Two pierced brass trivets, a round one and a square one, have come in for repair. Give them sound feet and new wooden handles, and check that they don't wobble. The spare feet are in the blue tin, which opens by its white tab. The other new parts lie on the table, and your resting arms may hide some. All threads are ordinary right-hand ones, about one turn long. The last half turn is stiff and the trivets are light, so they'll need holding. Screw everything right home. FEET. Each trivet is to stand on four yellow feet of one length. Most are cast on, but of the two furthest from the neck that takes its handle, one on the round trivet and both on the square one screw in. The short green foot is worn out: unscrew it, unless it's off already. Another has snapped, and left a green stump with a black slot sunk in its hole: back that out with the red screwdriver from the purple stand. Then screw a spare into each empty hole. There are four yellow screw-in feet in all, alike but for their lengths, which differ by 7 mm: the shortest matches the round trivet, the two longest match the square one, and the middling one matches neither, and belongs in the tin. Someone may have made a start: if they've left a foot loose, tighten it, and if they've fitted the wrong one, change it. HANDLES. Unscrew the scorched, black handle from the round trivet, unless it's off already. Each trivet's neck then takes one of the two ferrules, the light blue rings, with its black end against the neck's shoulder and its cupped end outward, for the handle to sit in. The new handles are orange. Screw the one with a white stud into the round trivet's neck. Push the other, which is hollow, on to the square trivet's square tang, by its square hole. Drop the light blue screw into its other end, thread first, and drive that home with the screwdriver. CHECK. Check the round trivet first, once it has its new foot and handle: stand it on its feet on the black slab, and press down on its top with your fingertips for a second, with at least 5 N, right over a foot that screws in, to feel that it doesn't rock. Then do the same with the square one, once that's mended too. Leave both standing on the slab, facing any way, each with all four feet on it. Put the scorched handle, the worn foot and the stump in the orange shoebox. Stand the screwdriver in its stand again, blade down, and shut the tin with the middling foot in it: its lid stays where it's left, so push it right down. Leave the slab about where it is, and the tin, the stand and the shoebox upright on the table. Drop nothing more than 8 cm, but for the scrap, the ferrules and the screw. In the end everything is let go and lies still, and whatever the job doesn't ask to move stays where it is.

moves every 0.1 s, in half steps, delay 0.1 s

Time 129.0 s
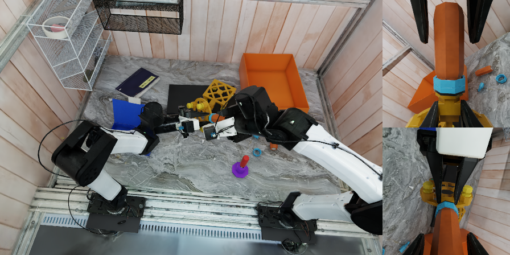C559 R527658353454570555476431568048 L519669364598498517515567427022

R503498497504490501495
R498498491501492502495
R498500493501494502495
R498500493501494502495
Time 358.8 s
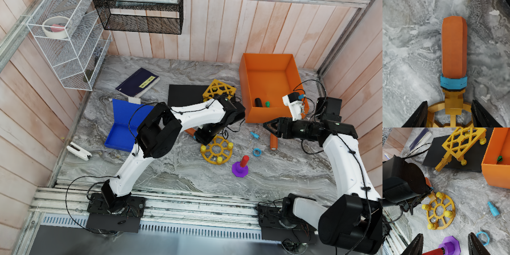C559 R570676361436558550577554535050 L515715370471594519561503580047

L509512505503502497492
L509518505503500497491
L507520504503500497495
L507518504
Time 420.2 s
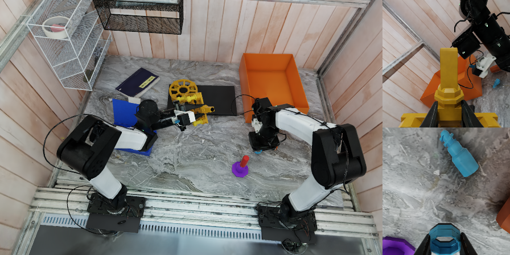C559 R569712357499600504599500513031 L514668372596492526525567430022

R406340495544456515500
R402338494546454514500
R400340493548452514500
R401338496552454515500
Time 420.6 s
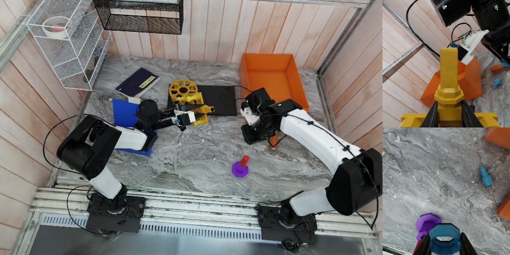C559 R553688356488596526592502538031 L514668372596492526525567430022

R403336496552454515500
R402332498554454516500
R404334501555454518500
R404336501555456518500
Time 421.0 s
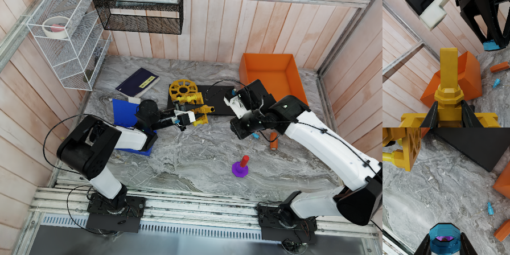C559 R536666356471586543579496561031 L514668372596492526525567430022

R421372508545466515500
R430402519535476515500
R451448525522488509500
R464474525515494506500
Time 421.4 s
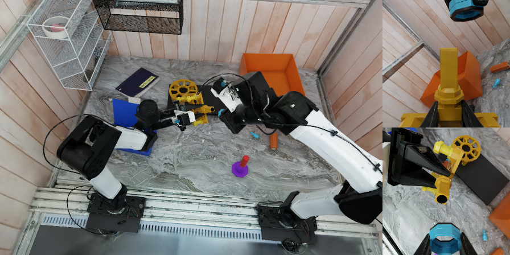C559 R527653356461577550570489571031 L514668372596492526525567430022

R471482521512496508500
R473480521513498512500
R476480518511498512500
R480484513510498509500
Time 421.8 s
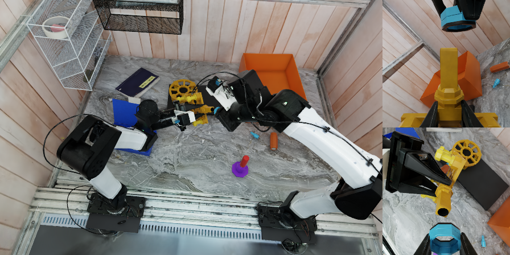C559 R525654358460576551569488571031 L514668372596492526525567430022

R483482509508498509500
R485482508508498509500
R488480507508498509500
R488482507508498509500
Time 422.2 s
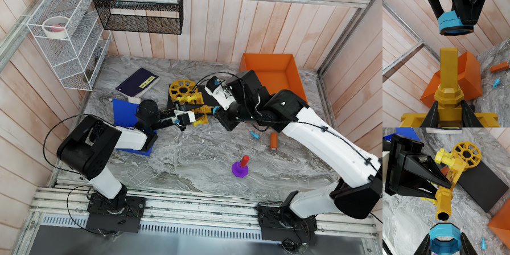C559 R524654359460575552569487572031 L514668372596492526525567430022

R488484505506498508500
R491486502505500506500
R496490499
R497492497
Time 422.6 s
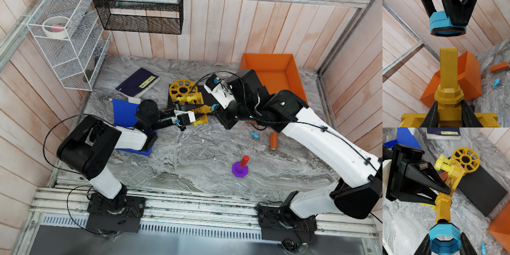C559 R523653360458573554569487571031 L514668372596492526525567430022

R499494498
R501494496
R502496499
R502496499
